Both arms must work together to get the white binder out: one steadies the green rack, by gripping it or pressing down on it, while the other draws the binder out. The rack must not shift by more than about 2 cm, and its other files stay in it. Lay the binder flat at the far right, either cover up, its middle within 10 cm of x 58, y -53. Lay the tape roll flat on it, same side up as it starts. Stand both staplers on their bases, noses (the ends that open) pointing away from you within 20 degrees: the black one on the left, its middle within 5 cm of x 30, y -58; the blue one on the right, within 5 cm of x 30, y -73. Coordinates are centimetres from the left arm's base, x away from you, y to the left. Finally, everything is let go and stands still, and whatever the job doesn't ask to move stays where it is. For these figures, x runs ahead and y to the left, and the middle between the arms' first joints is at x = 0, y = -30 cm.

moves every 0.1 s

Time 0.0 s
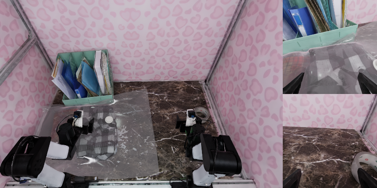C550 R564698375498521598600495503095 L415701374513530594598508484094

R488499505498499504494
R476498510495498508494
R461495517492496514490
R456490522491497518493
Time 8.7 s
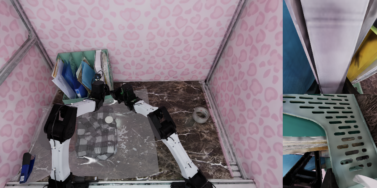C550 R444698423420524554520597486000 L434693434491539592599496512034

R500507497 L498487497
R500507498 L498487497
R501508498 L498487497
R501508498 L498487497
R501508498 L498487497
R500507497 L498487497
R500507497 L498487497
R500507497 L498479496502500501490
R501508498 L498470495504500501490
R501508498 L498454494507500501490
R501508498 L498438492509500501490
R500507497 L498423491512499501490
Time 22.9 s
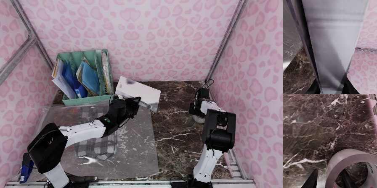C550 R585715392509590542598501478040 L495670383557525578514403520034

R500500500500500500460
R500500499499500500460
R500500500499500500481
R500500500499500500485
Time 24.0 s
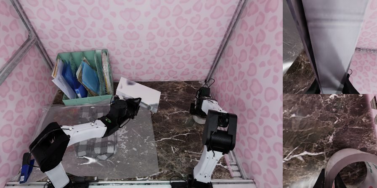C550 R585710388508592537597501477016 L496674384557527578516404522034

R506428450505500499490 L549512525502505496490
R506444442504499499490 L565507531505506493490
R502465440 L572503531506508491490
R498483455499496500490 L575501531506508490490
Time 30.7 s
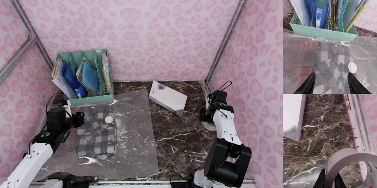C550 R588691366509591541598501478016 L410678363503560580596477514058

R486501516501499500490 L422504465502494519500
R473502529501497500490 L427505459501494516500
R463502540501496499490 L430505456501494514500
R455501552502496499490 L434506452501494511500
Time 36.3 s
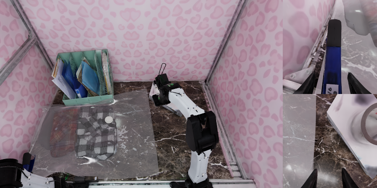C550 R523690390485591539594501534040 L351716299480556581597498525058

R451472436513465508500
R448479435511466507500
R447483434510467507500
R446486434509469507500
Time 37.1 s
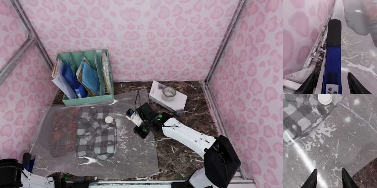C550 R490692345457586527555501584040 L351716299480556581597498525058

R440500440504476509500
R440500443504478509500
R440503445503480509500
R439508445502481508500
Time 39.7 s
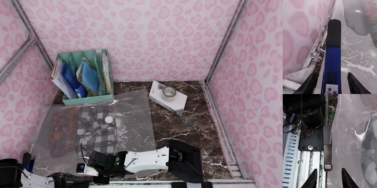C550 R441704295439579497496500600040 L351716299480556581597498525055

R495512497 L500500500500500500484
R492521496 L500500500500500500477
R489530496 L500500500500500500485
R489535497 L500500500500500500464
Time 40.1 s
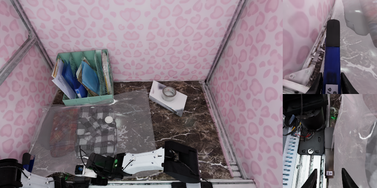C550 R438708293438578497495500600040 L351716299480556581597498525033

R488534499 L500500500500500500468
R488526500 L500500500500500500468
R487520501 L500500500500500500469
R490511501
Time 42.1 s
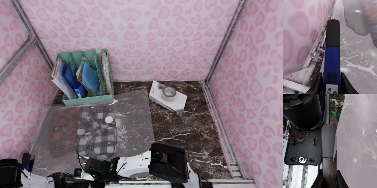C550 R434717293438579498497500600020 L351716299480556581597498525033

R500500500500500500481
R500500500500500500481
R505490501 L500491499
R510481501 L501482499
R521459503 L501460497
R531438505 L501440497
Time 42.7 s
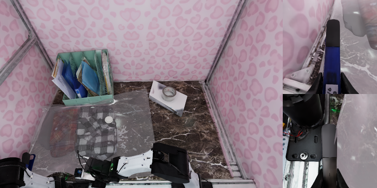C550 R437714293440580498497501600020 L351711298482558580597497524033

R547427509500504502490 L507427508
R559429512500507502490 L517425521503498500490
R579455517500515500490 L533435544505496497490
R590479521499521497490 L540444560506495495490
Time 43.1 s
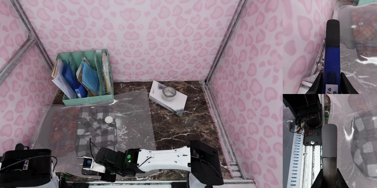C550 R453692296436576503505500600020 L355690305479559578597505523033

R597495525498527495490 L546455567507495494490
R595497529499530497490 L546465565507493492490
R591497535500533499490 L544474560506494492490
R590500539500535500490 L541478557506495494490
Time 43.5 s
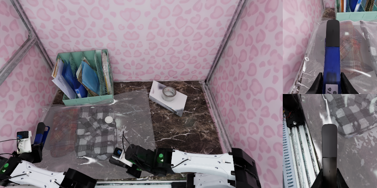C550 R482690305441578521534501594020 L378680327489559580599502513033

R588507544500538499490 L539481555506496496490
R588515545500539498490 L536483555507496498490
R586521546499539497490 L536481555509495501490
R584524546499539497490 L536477556513495503490
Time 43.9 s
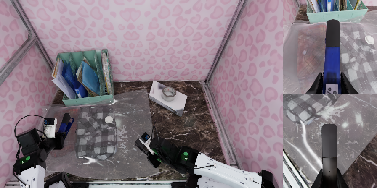C550 R509693321454578543570501572020 L401683341505565576600496496033

R580525547499538497490 L541477553516495503490
R576526546500537498490 L546477550519496502490
R572526546500535499490 L555478541522498501490
R567523547502533500490 L560477535524498498490
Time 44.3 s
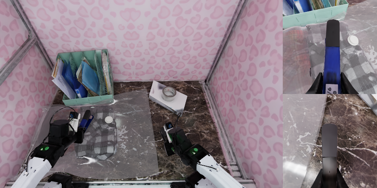C550 R537702337482580557595500530020 L423688349513567573599500483033

R557519546504529501490 L564479525526498495490
R549519545505525501490 L566478519527498492490
R530521533507515502490 L568479513527498490490
R514522523508507502490 L571479510526498487490
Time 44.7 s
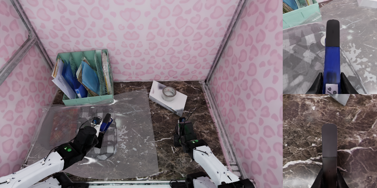C550 R553713347501583556600499501020 L447696347520563575595507469033

R502517515509501502490 L574479509525498485490
R498513511508499501490 L576479508525498483490
R497504510508498501490 L577477507524499481490
R498501506506498501490 L580473506523500478490
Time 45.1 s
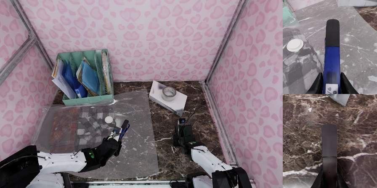C550 R553717350500580560600500500020 L470705343527555579591512460033

R499501501503499501527 L575468507520500477490
R499502498502498500527 L568471505517501479490
R499490496499498500522 L549474504513500482490
R500479494496499500500 L536476504511499485490
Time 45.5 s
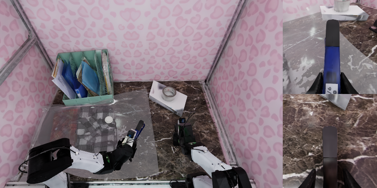C550 R553716351500579562600500500045 L489705342537544582589508456032

R496453492491500500500 L521476505509497487490
R491431493487501500500 L513475507508496488490
R472432492480507502500 L508474507507496489490
R456448487472514502500 L506474508507496489490
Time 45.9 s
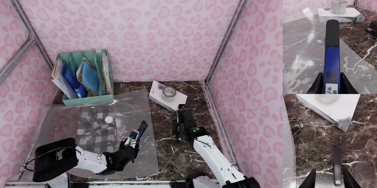C550 R545690357496580560600505501045 L492706341538543582589508455032

R446469483465520501500 L506474508506496489490
R449476482463527500500 L506474508506496489490
R451476480466530498500 L506475507506496489490
R449471479470530498500 L506476507506497490490
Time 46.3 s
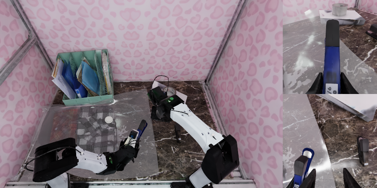C550 R519678361498594535598508484045 L492704342537540584590507457032

R447484472475527497500 L506480505505498491490
R446499465477523496500 L505485503503499493490
R462508463481518495500 L503491501502500496490
R476507469486515495500 L502495500
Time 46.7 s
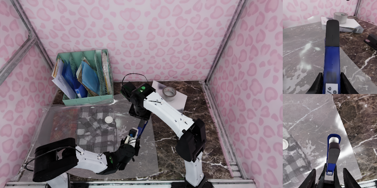C550 R496676357500598520594506467045 L493700343538534586591502459032

R497504477490512495500 L501498499
R508500483493508495500
R512499487494505495500
R511500489495503495500
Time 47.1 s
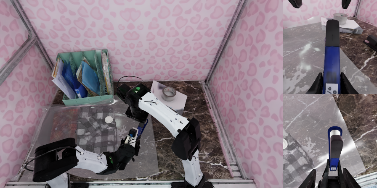C550 R494677355502599516592505460045 L493699343538534586591502459032

R510500491496502496500
R510501491496501496500
R509501492496501496500
R507501494497501497500
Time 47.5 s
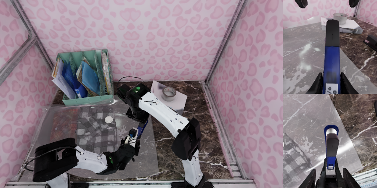C550 R496677353505599513591501459045 L493699343538534586591502459032

R504501496
hold
hold
hold
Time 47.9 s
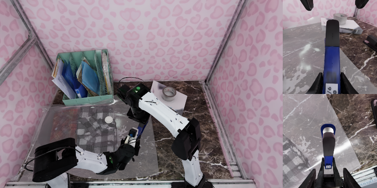C550 R497677352506599512591500458045 L493699343538534586591502459032

hold
L500502500
L500502499
hold
hold
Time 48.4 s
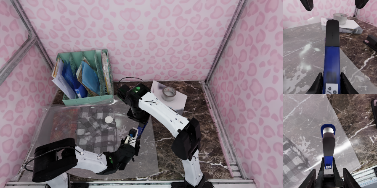C550 R497677352506599512591500458045 L493699343538534586591502458032

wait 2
R500506503
R501512506501501500500
R504524508502503499500
R505531510502504499500
R505531512503504500500
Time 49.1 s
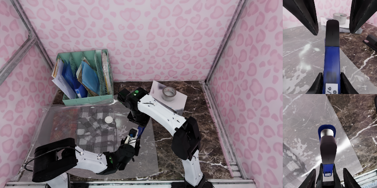C550 R498685353509599510590496457045 L493699343539534586591502458032

R503526514505503501500
R502519512505501502500
R501513510505500502500
R502504508505500501500
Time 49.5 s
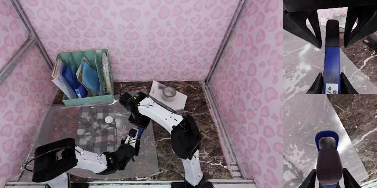C550 R498693355508599510589497455045 L493699343539534586591502458032

R502498507505500501500
R503496504504500500500
R504496503503500500500
R505496502503500499500
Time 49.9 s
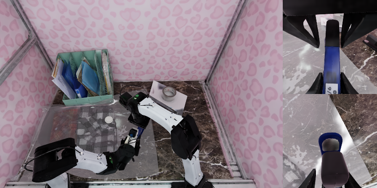C550 R497694356507599512589499455045 L493699343539534586591502458032

R506496502
R505495501
R504494501
R502493501
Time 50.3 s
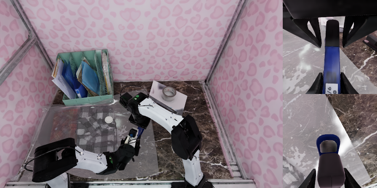C550 R498694356508599513589499455045 L493699343539534586591502458032

R501495501
R501498501
hold
hold
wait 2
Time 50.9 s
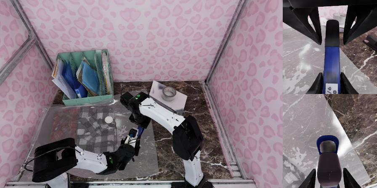C550 R499693357508599514589500454045 L493699343539534586591502458032

R499501499500499500460
R499501499500499500460
R499501499500499500474
R500500499500500500474
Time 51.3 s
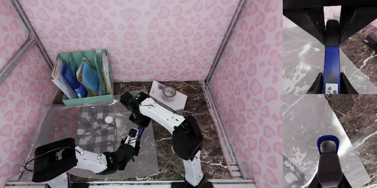C550 R499693357508599514589500454027 L493699343539534586591502458032

R500501500500500500474
L500500501500499500517
L499500501500499500517
L499500501500499500515
L499501500
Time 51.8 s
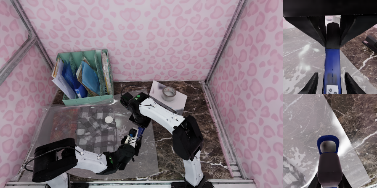C550 R499693356508599514589499454027 L494699343539533586591501458048

R499498501 L499502500
R499498501 L499502500
R499498501 L499502500499500501514
R499498501 L499502500499500501514
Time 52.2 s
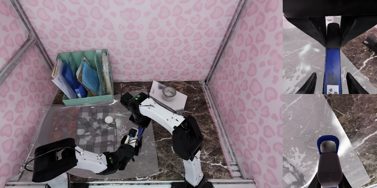C550 R499693356508599514589499454027 L493699343539533586591501459058

R499498501 L497498495499500501508
R499498501 L495494490
R508496502499498501490 L489484477
R517494504498496501490 L483479467
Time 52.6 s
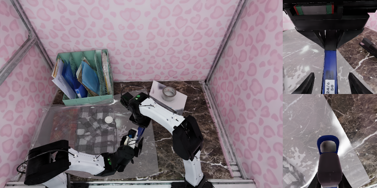C550 R500693357508599514589499455027 L493693339541532586590499457062

R540490507495490503490 L478482464499499503500
R560486508491485504490 L475488467499498505500
R575486505489482504490 L477500478498497507500
R578488503489479504490 L479508485498497509500
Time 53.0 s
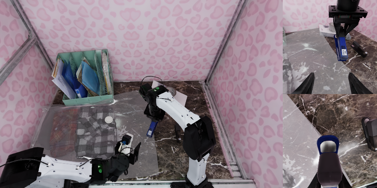C550 R520688363505599510592499461027 L490683328543530585590496456062

R578496495488477504490 L484513494499497509500
R576502491488476504490 L488514498499497508500
R576505489489477504490 L492513500499498506500
R575506490490478504490 L494511500500499505500
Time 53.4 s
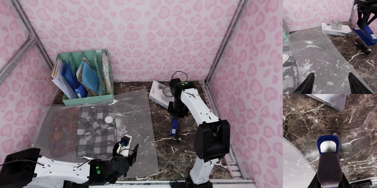C550 R550687364503600502596498474027 L487685327540532586591499458062

R574508490492478504490 L495509500500499504500
R573510491492478505490 L496509500500499503500
R567526491492479505490 L496509500500500503500
R560541493492480505490 L497508500
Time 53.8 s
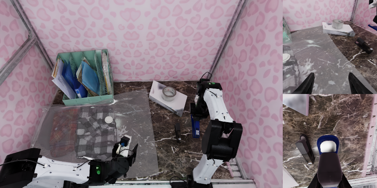C550 R577689362503600498599496485027 L486686327539533586591501459062

R544557497493482505490 L499506500
R532564500494485505490 L501502500
R514556503497488504490
R505547505499492504490
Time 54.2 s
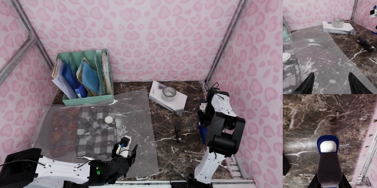C550 R589705360502600492600498497027 L486687327539533586591502459062

R499536505500495503490
R497531503500497503490
R495524501499498503490
R494518499498499504490
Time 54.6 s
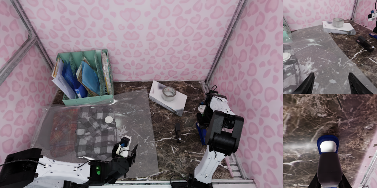C550 R590711362503600495600497500027 L486687327538533586591502459062

R494514498498499504514
R494513496497499504514
R493513495496499505525
R493513495496500505513
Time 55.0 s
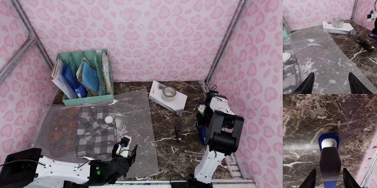C550 R590711362503600495600497501048 L486687327539533586591502459062

R494505495496500504507
R494494495497500504500
R495470496499500503500
R497450499
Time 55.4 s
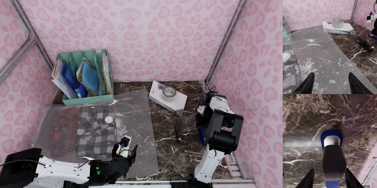C550 R589710361500600491600500501051 L486687327539533586591502458062

R498440501
R497438498
R495451492
R494463489
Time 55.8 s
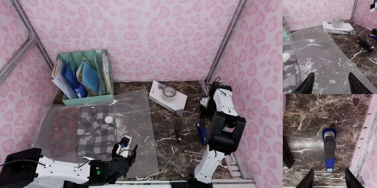C550 R590696364501600493600499501051 L486687327539533586591502458062

R494476489
R495483492
R496486495
R497486498
